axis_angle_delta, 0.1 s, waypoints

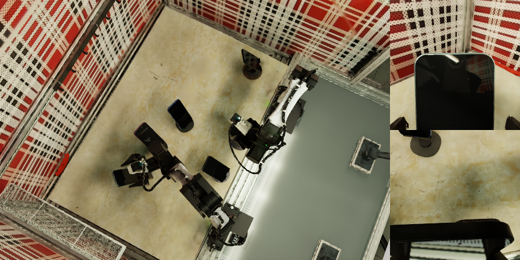R 124 -66 177, 60 -9 -79, -17 -99 -1, 71. L 452 304 136, 63 75 -19, 77 -64 2, 92. Camera 125 331 1563, 11 -22 -97, -89 -46 0

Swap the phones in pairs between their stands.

right position: 0.3 -1.0 3.2; rotation: -0.77 -0.02 -0.64 1.1; gripper: 3.0
left position: 0.1 -0.5 -0.3; rotation: -0.33 0.52 -0.79 1.3; gripper: 9.3
